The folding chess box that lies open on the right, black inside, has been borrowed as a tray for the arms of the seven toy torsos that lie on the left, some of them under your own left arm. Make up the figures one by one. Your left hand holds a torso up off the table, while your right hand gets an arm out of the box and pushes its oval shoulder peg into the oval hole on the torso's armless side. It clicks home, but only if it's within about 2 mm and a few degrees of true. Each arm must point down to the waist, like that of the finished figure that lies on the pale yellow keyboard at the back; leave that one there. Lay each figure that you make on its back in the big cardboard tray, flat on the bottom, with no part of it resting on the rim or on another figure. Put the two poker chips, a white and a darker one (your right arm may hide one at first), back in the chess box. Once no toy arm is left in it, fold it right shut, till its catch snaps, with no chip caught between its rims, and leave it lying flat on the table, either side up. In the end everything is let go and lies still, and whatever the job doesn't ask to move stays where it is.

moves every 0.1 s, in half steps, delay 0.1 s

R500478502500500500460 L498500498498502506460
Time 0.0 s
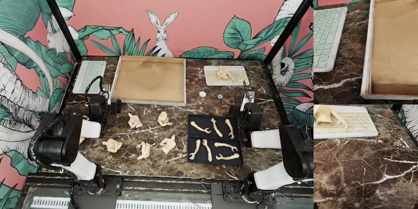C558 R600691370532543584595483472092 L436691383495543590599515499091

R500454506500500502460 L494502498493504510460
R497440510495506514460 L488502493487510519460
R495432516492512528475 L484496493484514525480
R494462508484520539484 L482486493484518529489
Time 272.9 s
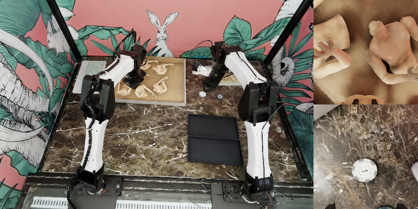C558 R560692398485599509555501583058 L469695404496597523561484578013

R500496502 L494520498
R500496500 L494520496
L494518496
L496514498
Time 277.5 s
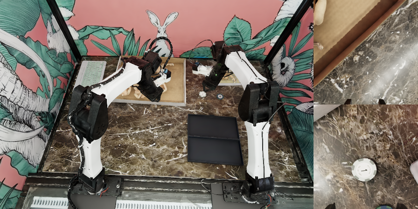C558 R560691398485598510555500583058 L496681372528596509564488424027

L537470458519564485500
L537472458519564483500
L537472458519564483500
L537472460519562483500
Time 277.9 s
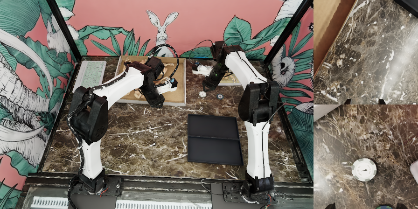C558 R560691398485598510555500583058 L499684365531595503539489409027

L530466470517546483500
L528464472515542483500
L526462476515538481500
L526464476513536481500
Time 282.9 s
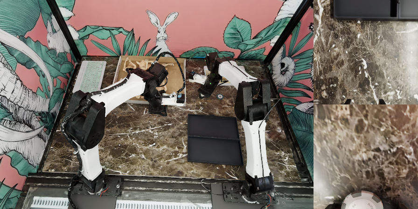C558 R558709400486599509554500584058 L505682355541591495491498400027

R498502500500498500495
R498502500500498500495
R498502500500500500492
R500502500500500500492
R500502500500500500492
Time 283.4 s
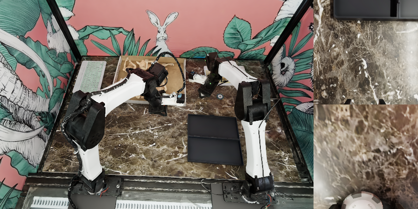C558 R558709400486599509554500584050 L505682355541591495491498400027

R500502498500500500492
R502502498500500500492
R502502498500500500492
R502502498498500500492
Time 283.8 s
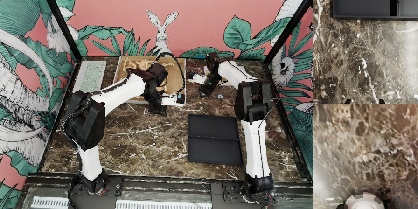C558 R558709400485598509554500584039 L505682355541591495491498400027

R502502498498500500492
R502502498500500500495
R502502500500500500495
R502480502500500500506
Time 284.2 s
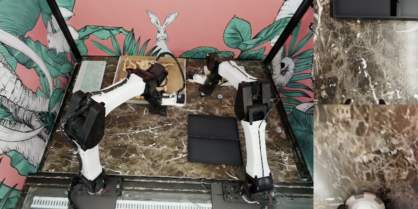C558 R558709400485598509554500584038 L505682355541591495491498400027

R502456502
R501416488496504500500
R500380474494506498500
R502384444488510497500
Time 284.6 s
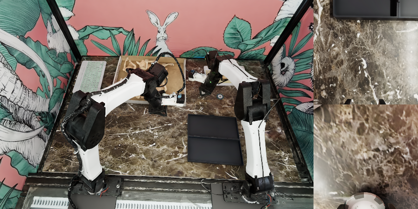C558 R558705400485599508554501584038 L505682355541591495491498400027

R503394420484514497500
R504400406484518497500
R502416430492514498500
R504430430492514496500
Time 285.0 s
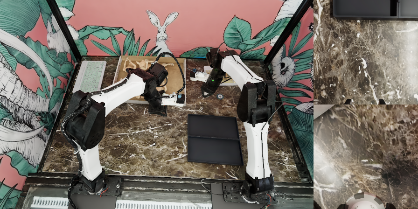C558 R558696389487599499559509581038 L505682355541591495491498400027

R507446426490516495500
R508452408486518495500
R506448432494514496500
R504446434496514496500
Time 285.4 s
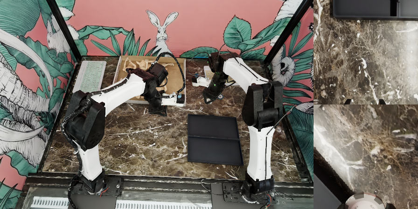C558 R559694377490599490564514576038 L505682355541591495491498400027

R504452432496516496500
R507458414492518494500
R504460440498514496500
R502458442502514496500
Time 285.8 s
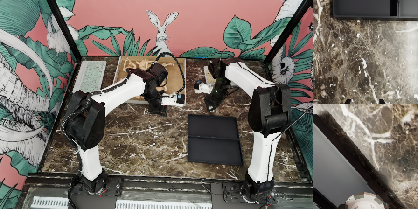C558 R560693365492598483569518570038 L505682355541591495491498400027

R500460436502514494500
R501464418501514492500
R500462444504512494500
R495462448508512495500
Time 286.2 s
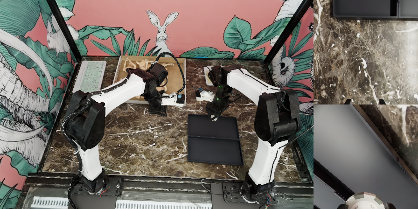C558 R560692353494598479573518566038 L505682355541591495491498400027

R494466441510514495500
R491468421508514493500
R493464447510512495500
R483460457518514495500
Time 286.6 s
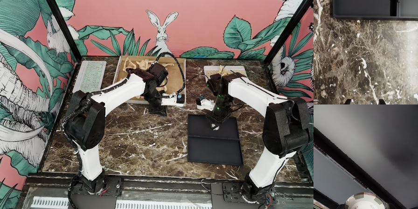C558 R559691341497598478576516563038 L505682355541591495491498400027

R475460454526514496500
R466458436528514496500
R451452443538514502500
R443452458546516509500
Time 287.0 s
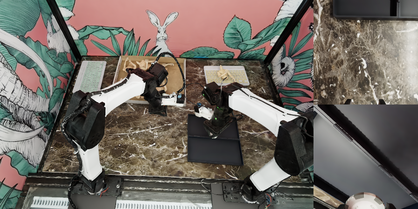C558 R555688330500599487578509562038 L505682355541591495491498400027

R453462477539516510500
R461494490535516512500
R464526496531518514500
R466540498529516514500
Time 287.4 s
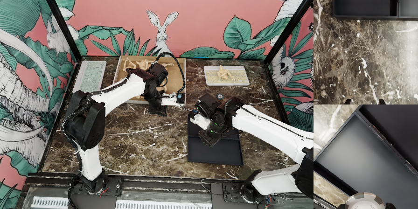C558 R547687323496600502579502561038 L505682355541591495491498400027

R470542506527512516500
R476534525525510516500
R482528529521508515500
R482520529519506513500
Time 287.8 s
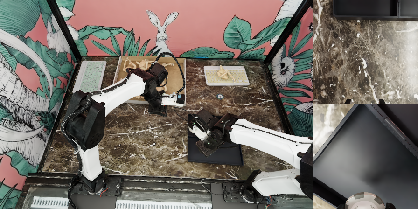C558 R546699319495600506581501559038 L505682355541591495491498400027

R482516525515506511500
R484504525513504509500
R487502523512504507500
R487502521512504507500
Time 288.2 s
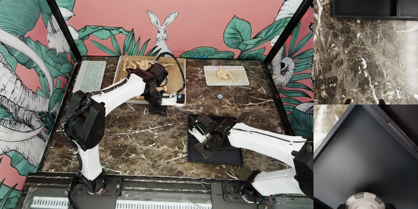C558 R546704319492599509581501558038 L505682355541591495491498400027

R491504517510504505500
R491504515510502505500
R491502517510502505500
R491502517510502505500
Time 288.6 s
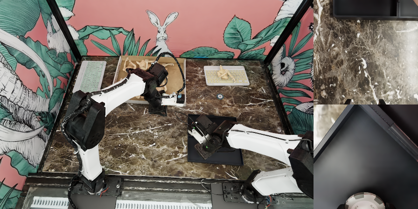C558 R546706319492599510582501558038 L505682355541591495491498400027

R491500517508502504500
R491494517508502504500
R491492517508502504500
R491490515508502504500
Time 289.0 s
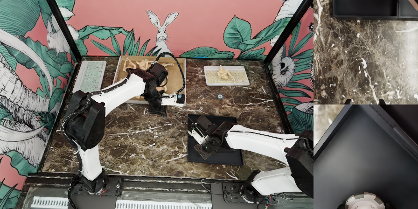C558 R546708320492599510582501558038 L505682355541591495491498400027

R491490515508502504500
R493490516508502502500
R493492514508502502500
R495492512506502502500
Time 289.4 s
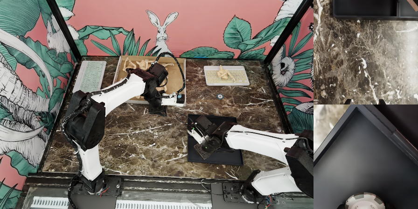C558 R545708320491599511582501558038 L505682355541591495491498400027

R496492508
R498492506
R498492504
R498492504
R496492504
R496492504
R496494504
